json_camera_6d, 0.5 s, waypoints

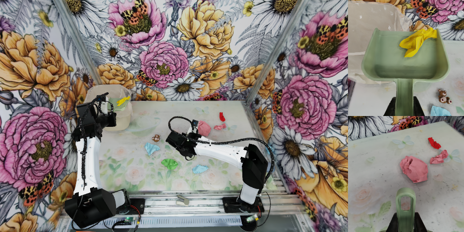R 109 109 834, 32 -25 92, 93 27 -25, 18. L -316 -6 758, 8 -30 95, 100 -2 -9, 19. Camera 884, 0 -64 -77
{"right": {"position": [0.109, 0.109, 0.834], "rotation": [0.190, -0.930, -0.314, 0.930, 0.273, -0.247], "gripper": 0.018}, "left": {"position": [-0.316, -0.006, 0.758], "rotation": [-0.047, -0.953, -0.298, 0.996, -0.022, -0.087], "gripper": 0.019}}

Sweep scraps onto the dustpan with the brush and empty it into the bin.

{"right": {"position": [0.109, 0.109, 0.834], "rotation": [0.189, -0.930, -0.314, 0.930, 0.273, -0.247], "gripper": 0.000}, "left": {"position": [-0.412, -0.063, 0.761], "rotation": [-0.035, -0.936, -0.351, 0.999, -0.048, 0.027], "gripper": 0.000}}
